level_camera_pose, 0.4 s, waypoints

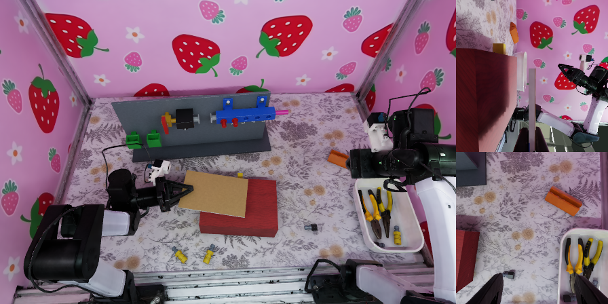R 350 609 365, -2 86 50, 100 0 5, 70. L -105 734 347, 97 8 23, 8 -100 2, 4. Camera 874, 1 84 55, 100 -1 0
R587652341498586550600500505070 L474683337597508523508400502004

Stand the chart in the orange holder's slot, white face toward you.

L479670338596523517515410540000
